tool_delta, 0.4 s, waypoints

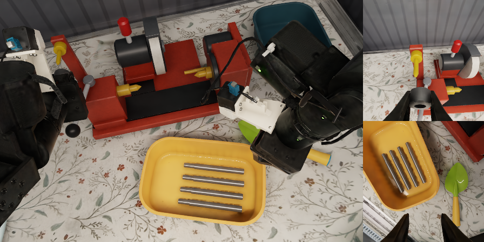R 107 455 189, -24 96 13, 54 2 84, 46. L -241 388 300, -14 42 90, 99 2 14, 28. Camera 625, -7 88 47, 100 8 0

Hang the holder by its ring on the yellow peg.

R501504494498502499501 L510496500503502498487
